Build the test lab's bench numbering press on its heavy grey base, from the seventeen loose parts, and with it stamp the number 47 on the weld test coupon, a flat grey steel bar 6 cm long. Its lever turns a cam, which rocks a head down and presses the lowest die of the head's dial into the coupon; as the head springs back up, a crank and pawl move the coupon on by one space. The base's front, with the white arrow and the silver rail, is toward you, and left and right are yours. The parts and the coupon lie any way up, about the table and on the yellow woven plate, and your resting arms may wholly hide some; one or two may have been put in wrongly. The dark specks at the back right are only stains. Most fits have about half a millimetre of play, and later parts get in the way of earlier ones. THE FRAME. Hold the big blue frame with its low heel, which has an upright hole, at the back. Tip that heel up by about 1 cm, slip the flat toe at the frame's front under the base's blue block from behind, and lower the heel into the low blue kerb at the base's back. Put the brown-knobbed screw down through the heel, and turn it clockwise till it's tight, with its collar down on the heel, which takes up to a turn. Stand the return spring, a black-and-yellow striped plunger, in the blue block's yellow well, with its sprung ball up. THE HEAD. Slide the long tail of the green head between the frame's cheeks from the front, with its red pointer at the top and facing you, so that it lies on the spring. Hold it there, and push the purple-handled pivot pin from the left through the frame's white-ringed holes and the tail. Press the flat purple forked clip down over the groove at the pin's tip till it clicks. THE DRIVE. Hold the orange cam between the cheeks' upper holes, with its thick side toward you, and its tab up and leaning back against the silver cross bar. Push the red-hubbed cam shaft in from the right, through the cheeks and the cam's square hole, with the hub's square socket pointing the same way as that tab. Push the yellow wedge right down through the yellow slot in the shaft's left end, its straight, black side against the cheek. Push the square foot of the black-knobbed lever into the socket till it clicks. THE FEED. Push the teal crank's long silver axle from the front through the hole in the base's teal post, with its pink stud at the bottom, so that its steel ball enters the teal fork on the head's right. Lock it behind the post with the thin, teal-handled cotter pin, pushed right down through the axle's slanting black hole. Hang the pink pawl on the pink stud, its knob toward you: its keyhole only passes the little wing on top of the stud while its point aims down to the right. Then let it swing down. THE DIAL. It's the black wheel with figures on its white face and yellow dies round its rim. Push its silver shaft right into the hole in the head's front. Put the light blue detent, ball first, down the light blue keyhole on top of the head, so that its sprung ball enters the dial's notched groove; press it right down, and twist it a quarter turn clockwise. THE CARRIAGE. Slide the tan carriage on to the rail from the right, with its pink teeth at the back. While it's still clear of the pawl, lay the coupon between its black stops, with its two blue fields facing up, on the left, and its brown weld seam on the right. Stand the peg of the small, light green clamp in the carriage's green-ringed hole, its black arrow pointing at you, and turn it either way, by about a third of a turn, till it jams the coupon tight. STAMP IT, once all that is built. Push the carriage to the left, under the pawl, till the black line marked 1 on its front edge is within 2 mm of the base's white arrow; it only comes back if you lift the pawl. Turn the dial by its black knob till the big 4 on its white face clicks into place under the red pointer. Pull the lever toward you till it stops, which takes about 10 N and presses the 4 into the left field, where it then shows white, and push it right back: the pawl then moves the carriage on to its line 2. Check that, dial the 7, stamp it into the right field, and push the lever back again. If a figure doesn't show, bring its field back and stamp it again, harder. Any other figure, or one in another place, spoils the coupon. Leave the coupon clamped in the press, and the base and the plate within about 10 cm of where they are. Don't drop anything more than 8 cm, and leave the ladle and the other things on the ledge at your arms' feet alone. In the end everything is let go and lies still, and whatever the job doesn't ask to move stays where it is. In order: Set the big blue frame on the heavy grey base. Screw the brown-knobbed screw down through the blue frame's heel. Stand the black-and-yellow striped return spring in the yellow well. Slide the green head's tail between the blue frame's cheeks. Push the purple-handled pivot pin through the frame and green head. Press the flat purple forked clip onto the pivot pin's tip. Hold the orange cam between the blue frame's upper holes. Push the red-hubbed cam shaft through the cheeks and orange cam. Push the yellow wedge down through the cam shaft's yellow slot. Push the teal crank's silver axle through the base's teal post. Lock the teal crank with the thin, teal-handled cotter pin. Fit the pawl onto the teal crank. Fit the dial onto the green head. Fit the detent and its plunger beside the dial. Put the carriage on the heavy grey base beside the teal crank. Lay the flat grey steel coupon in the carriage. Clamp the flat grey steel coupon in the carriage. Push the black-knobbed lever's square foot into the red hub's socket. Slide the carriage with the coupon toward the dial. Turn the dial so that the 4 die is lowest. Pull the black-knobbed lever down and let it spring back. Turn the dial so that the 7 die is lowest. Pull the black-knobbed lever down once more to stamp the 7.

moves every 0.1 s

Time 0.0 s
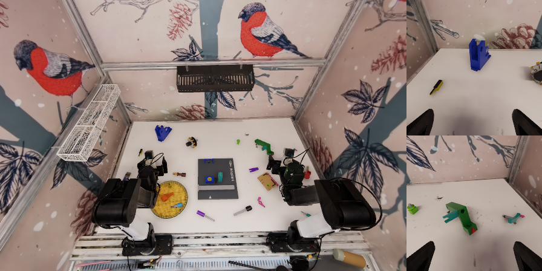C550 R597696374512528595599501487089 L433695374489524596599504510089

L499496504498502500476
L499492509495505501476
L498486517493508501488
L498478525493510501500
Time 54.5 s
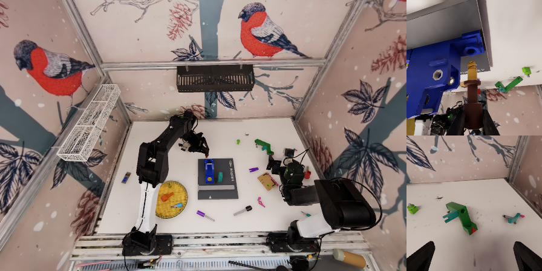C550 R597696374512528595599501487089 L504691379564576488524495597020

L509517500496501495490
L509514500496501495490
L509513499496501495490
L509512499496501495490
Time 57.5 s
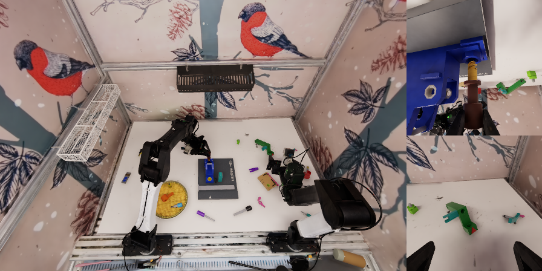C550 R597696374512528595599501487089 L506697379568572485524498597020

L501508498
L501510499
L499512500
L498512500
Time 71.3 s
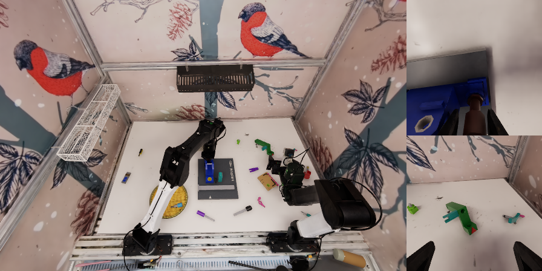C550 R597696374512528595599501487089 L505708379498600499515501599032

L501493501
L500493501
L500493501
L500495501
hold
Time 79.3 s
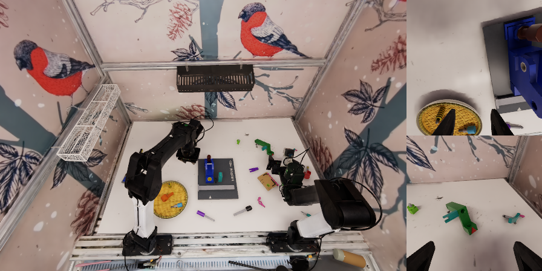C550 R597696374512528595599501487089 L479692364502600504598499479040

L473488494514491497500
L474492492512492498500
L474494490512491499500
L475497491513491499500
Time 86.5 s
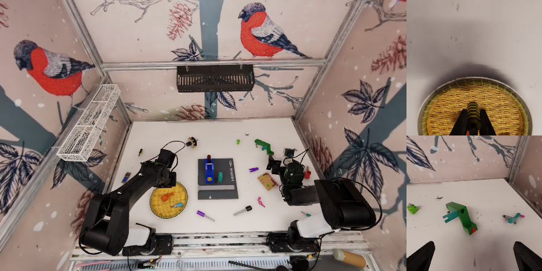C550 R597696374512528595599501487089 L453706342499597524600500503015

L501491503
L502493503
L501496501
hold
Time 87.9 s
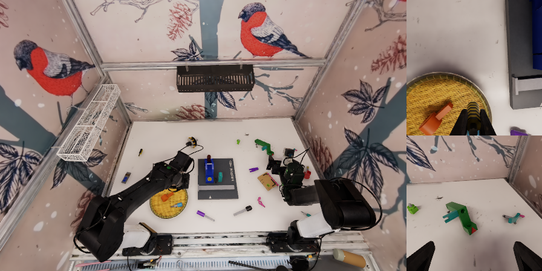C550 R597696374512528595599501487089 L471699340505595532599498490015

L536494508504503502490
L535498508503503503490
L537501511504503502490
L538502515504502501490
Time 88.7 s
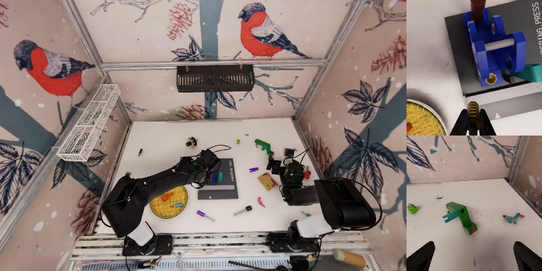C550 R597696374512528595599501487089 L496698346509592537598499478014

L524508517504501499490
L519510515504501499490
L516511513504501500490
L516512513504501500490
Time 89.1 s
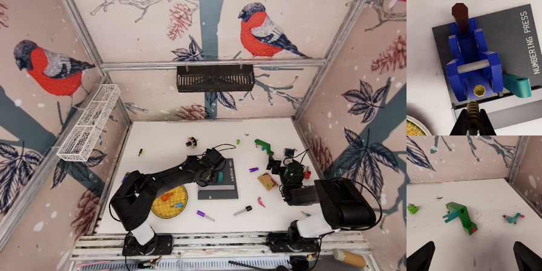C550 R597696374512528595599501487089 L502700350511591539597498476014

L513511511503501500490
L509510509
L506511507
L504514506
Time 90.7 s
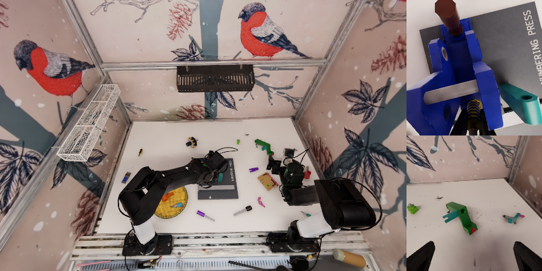C550 R597696374512528595599501487089 L504706352511590541597499476014

hold
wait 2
L500503498496500501490
L501506497493500502490
L501505497493500502490
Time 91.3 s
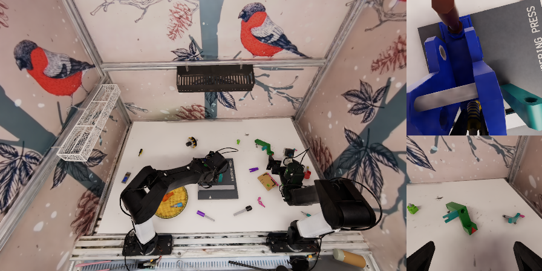C550 R597696374512528595599501487089 L504707352509591540597500476014

L502500498494500501490
L500500496495501500490
L500500496495501500490
L501500495496501499490
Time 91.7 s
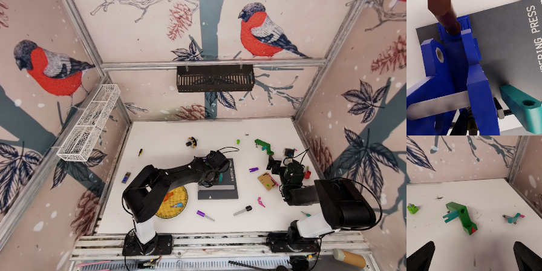C550 R597696374512528595599501487089 L505707352509592539597501476014

L501500495496501499490
L501500497497500499490
hold
hold
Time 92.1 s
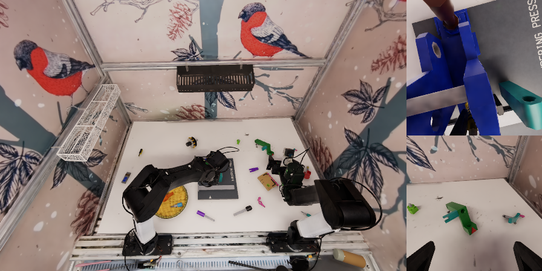C550 R597696374512528595599501487089 L505708351509593536597500476014

hold
hold
L502499501
L502499501
L502499501
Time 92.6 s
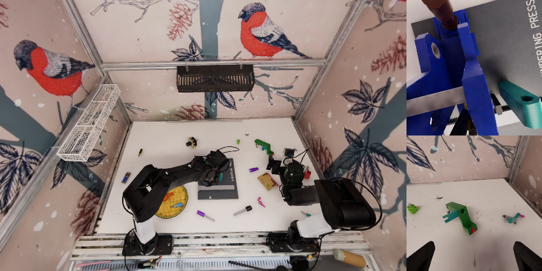C550 R597696374512528595599501487089 L505707351510593536597499476014

hold
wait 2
L500502500500500500507
L500504500
L500506501
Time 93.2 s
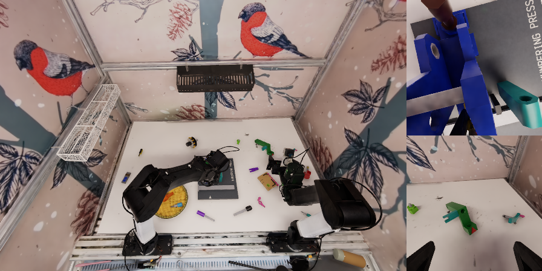C550 R597696374512528595599501487089 L505707351510593536597499476015

L500508501499500500500
L499511501
L500513500
L500515500
L500518500
L500500500500500500500
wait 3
L498501501
L497501502
L497502502
L498503501
L498503501
L498503501
L498503501
L498503501
L498503501
L498503501
L499503500
L498503500
L499503500
L498502500
L498502499
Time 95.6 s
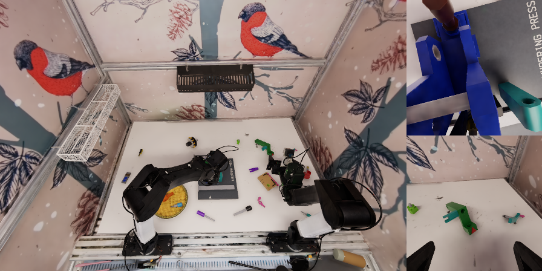C550 R597696374512528595599501487089 L505707352510593535597499476015

L498504499
L498506499
L498508499
L498511499
L498513499
L500500500
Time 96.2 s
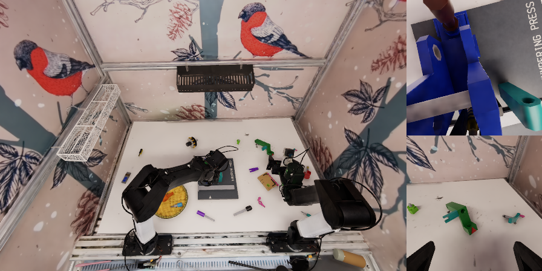C550 R597696374512528595599501487089 L505707352511593536597498476015

L500500500500500500500
L500499500
hold
L499499500493500503500
L499499499487500506500
L499499499488500506500
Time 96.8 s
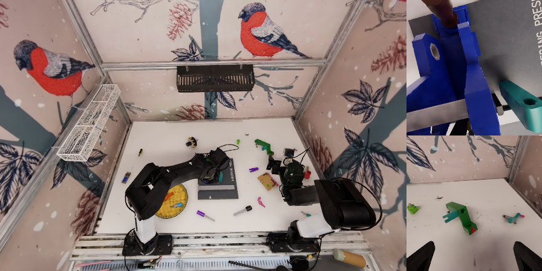C550 R597696374512528595599501487089 L505707351507595530597500476015

L499499500493500504500
L500499502497501501500
L500499502
L500499502
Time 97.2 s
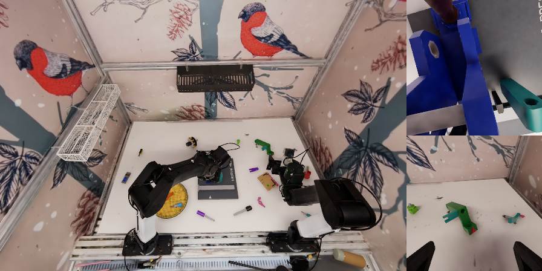C550 R597696374512528595599501487089 L505707351505596526597501477015

L500499503
L500499503
L500499503
L500499504
L501499505498501500500
L500500504
L501500505
L500500505
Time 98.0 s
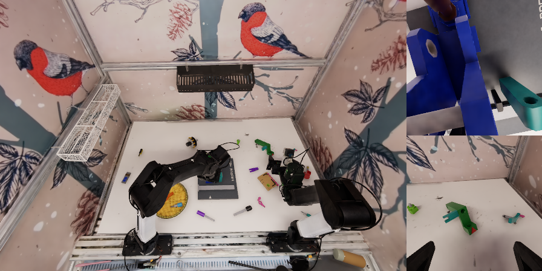C550 R597696374512528595599501487089 L505707350506597524597500476015

L500500506
L500500506
L500500506
L500500506
L500500506
L500501506
L500503506
L500505506
L500508506
L500510506
L500512506
L500512506
L500512506
L500512506
L500512506
L500512506
L500512506
L500512506
L500512506
L500506505507501499508
L500499504513501497500
L500500504513500497500
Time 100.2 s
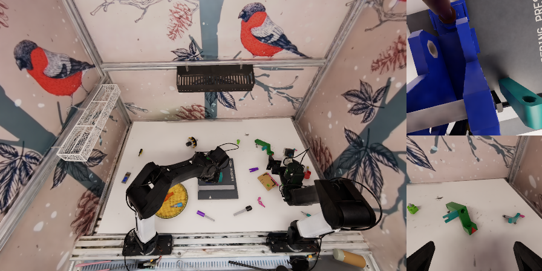C550 R597696374512528595599501487089 L505707351509595529597498475015

L499500504509499500500
L498500504505499501500
L499497502503499502500
L499497502503499501500
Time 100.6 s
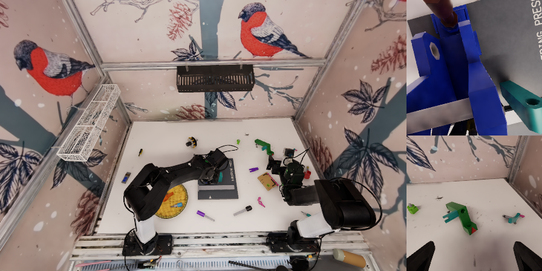C550 R597696374512528595599501487089 L504708351510594532597499475015

L499497502503499501500
L499497502503499501500
L499497502
L499497502
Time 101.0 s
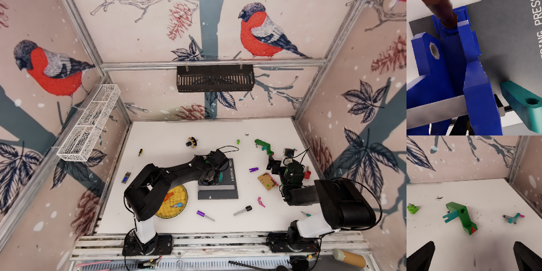C550 R597696374512528595599501487089 L504708351509594534597500475015

L499497502
L499497502
L500497502
L500497501
L500497501
L500497501
L500498501
L500498501
L500498501
L500498501
L500498501
L500498501
L500498501
L500498501
L500498501
L500498501
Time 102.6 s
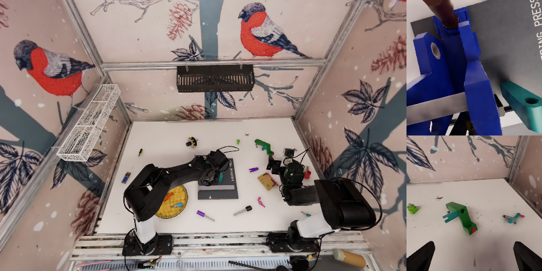C550 R597696374512528595599501487089 L504708351508593535597500475015

hold
L500501500
L500504498498501501500
L500506498
L500508498
L500510498
L500511498
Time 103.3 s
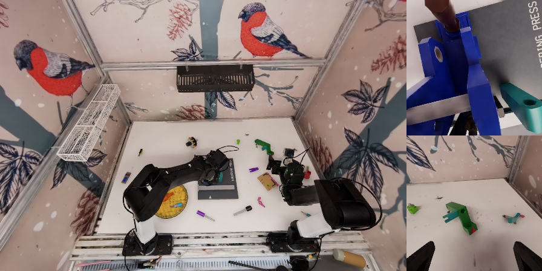C550 R597696374512528595599501487089 L505707352509593536597500476015

L500511498
L500511498
L500511498
L500511498
L500511498
L500511498
L500511498
L500511498
L500505497
L500500496497501501500
L500501496497501501500
L500503496497501501500
L500504496497501501500
L500506496497501501500
L500506497497501501500
L500507497497501501500
L500507497497501501500
L500507497497501501500
L500507497497501501500
L500507497497501501500
L500507497497501501500
L500507497497500501500
L500507497
L500507497
L500507498
L500503497497501501500
L499499496497501501500
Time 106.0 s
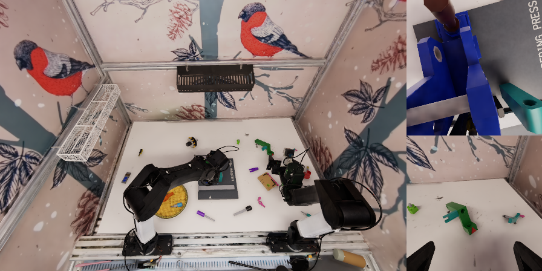C550 R597696374512528595599501487089 L505707352509593536597500476015

L499501496497501501500
L499503497497501502500
L499505497497501502500
L498506497498501502500
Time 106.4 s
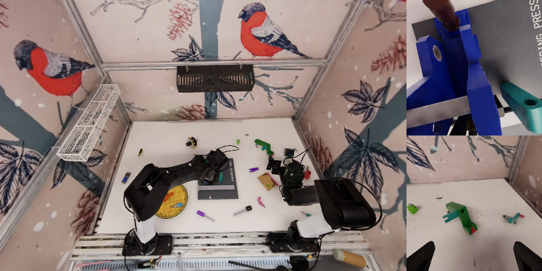C550 R597696374512528595599501487089 L505707352509593534597500476015

L498508497
L498509496
L498509496
L498509496
L498509496
L498509496
L498509496
L498509496
L498509496
L498509496
L499504497
L500499497499501501500
L500500497
L500501497
L500501497
L500501497
L500501497
L500501497
L500501497
L500501497
L500501498
L500501498
L499501498
L499501498
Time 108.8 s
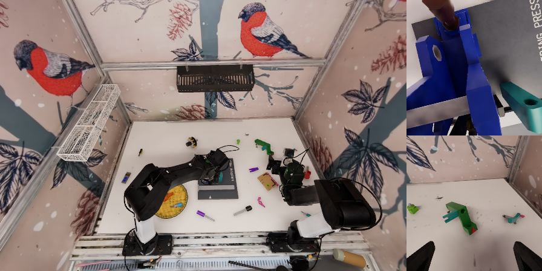C550 R597696374512528595599501487089 L504708352508594534597501475015

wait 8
L498503498
L497506497498501501500
L497506497
L498508496
L498510496
L498510495
L498510496
L498510496
L498510496
L498510495
L498510496
L498510496
L498510496
L499505497
L500499499499500500500
L500499499499500500514
hold
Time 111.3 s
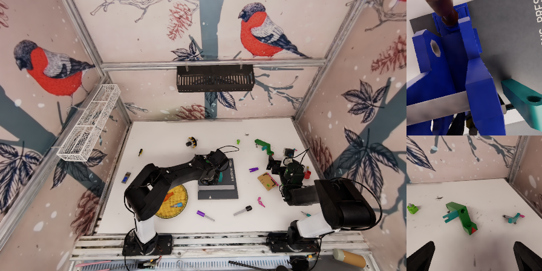C550 R597696374512528595599501487089 L504708351508594533597501474020

L502498502501500499496
L504496505502500498495
L505495506503500497500
L504495506503500498500
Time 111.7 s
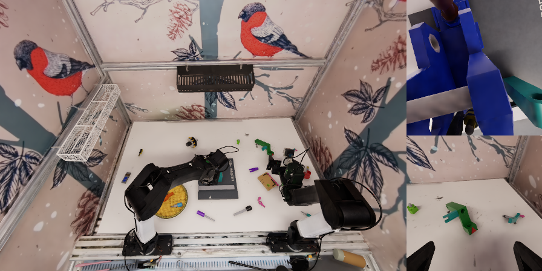C550 R597696374512528595599501487089 L503708350507595531597502474022

L504496506503500498500
L504496505502500498500
L503496504
L502497503
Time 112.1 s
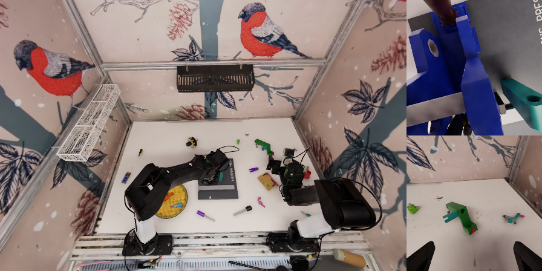C550 R597696374512528595599501487089 L504708351508594532597501474022

L501497503
L500498502
L500498501
hold
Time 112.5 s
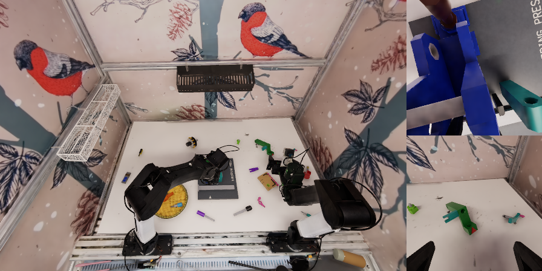C550 R597696374512528595599501487089 L505708351508594533597500474022

hold
hold
R500503505496493499460 L500499500500500500511
R500506509491487498460 L500499500500500500511
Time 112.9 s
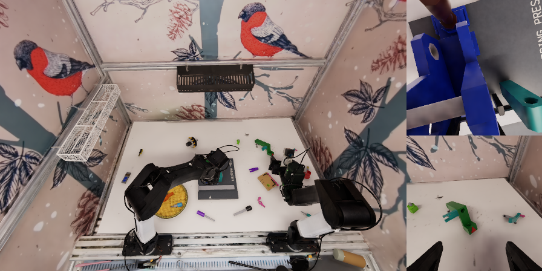C550 R597696374511529595599501488070 L505708351508594533597500474028

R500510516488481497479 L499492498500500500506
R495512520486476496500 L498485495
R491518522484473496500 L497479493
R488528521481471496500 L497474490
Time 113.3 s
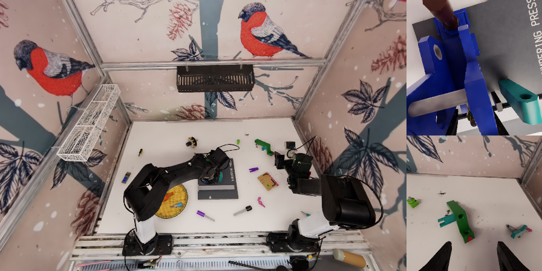C550 R600696383496538592600496506050 L504705351508594533597500474033

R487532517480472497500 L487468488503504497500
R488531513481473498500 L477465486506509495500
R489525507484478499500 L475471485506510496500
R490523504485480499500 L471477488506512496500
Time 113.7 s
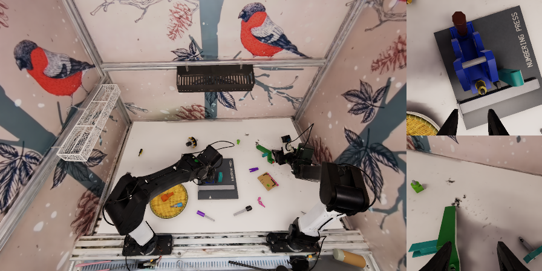C550 R599702391479551583596494528050 L499693349516591539595497468033

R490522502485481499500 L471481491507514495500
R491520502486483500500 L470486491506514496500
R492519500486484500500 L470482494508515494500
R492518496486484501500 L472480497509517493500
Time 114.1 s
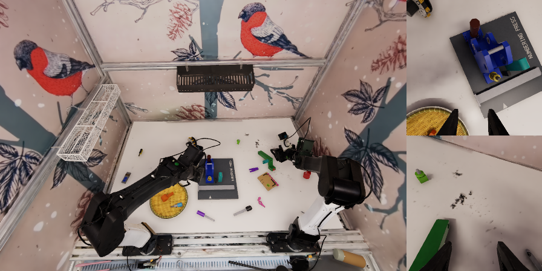C550 R599705394470559575591494542050 L487686348524587544591495459033

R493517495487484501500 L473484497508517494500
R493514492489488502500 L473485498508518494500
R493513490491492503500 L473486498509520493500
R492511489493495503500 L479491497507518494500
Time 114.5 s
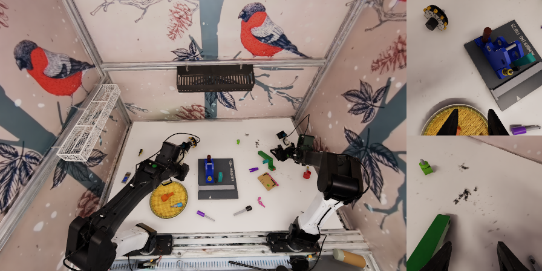C550 R598706395465564568587495550050 L474680350533581549587494451033

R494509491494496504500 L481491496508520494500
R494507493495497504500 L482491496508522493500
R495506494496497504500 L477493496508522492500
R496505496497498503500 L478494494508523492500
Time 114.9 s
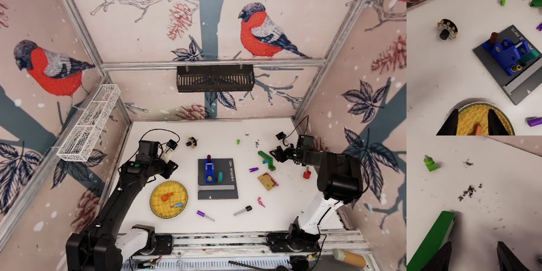C550 R597708393462566565586499552050 L462676352542575551580495441033

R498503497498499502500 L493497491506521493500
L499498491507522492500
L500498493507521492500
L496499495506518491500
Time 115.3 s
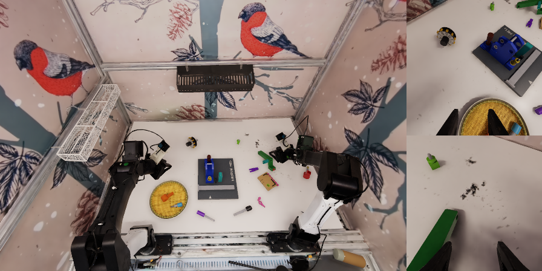C550 R597709393460566564585501552050 L456675352552569550571497430033

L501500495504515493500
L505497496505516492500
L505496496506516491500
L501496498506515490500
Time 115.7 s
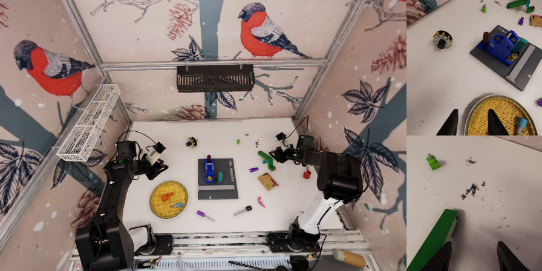C550 R597709393460566564585501552050 L453676352559566547564497423033

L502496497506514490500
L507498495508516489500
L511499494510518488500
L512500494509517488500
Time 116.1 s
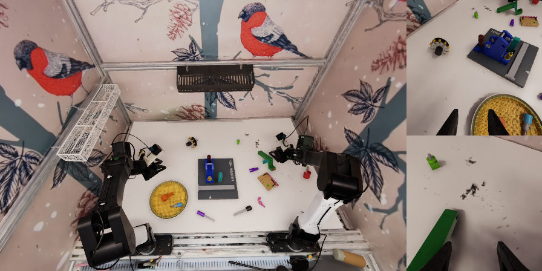C550 R597709393460566564585501552050 L452677353568559544554500416033

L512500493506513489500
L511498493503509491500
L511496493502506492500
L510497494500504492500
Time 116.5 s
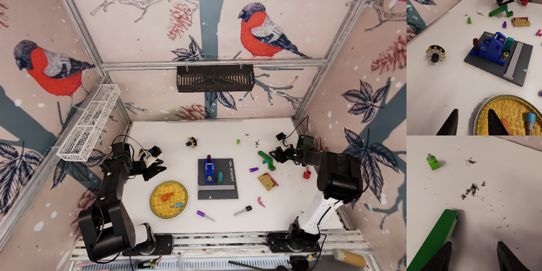C550 R597709393460566564585501552050 L453677352572556542548503412033

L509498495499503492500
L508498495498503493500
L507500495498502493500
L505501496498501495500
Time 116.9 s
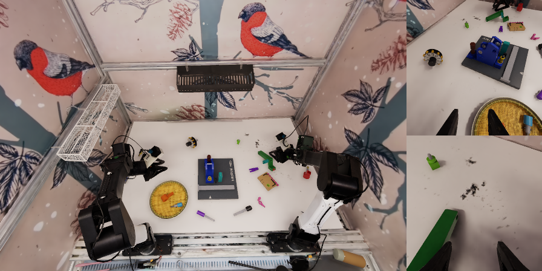C550 R597709393460566564585501552050 L454676352575552540546501411033

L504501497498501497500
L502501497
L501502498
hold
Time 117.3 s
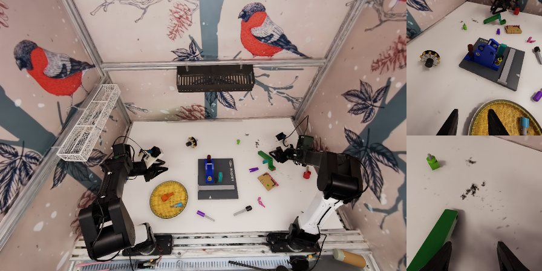C550 R597709393460566564585501552050 L455676351577551539546499411033

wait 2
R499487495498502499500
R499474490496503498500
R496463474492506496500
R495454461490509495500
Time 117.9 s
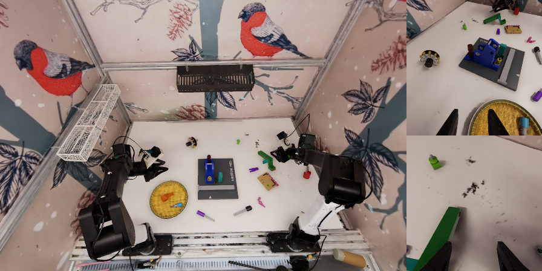C550 R597702390464569563587500550050 L455676351577551539546499411033

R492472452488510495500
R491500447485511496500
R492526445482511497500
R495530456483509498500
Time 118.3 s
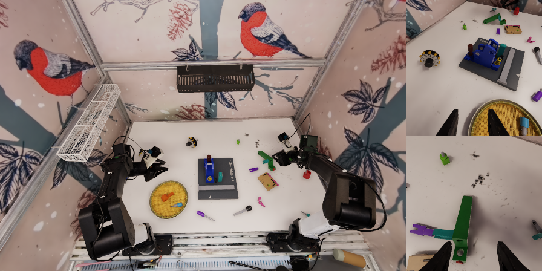C550 R595698377472575559590500543050 L455676351577551539546499411033

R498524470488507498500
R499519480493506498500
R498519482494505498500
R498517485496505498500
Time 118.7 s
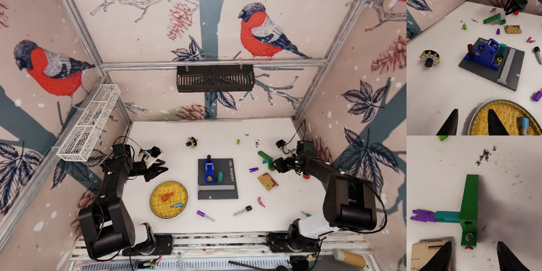C550 R594705371475581553592502539050 L455676351577551539546499411033

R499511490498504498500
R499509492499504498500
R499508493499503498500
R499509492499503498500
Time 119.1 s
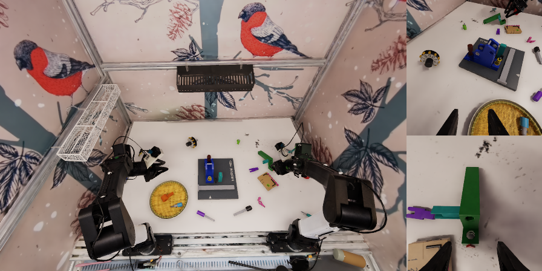C550 R594708370478582553593501537050 L455676351577551539546499411033

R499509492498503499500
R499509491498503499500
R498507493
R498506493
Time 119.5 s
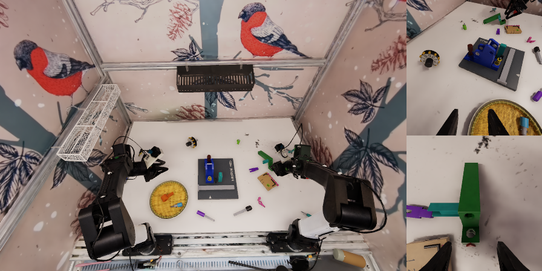C550 R594709369479582553593501536050 L455676351577551539546499411033

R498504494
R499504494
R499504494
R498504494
